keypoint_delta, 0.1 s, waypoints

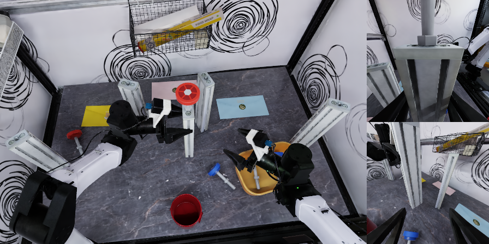R 149 645 298, -79 12 60, 60 -7 80, 80. L 3 575 332, 100 -4 6, 6 4 -100, 61. Camera 865, -1 87 50, 100 1 0

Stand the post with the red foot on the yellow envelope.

R484501488523547525529536506 L457499482503497573481496525
